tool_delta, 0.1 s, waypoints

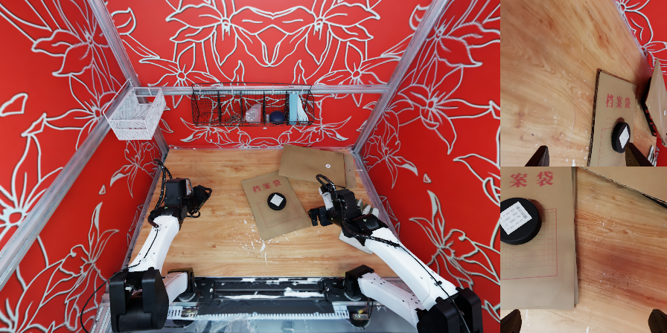R 286 746 394, -16 77 62, 97 -1 25, 97. L -193 726 454, 34 64 69, 62 -71 35, 59. Camera 881, -1 76 65, 100 1 0

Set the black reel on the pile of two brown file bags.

R471512489500495500501 L500501500500500500501
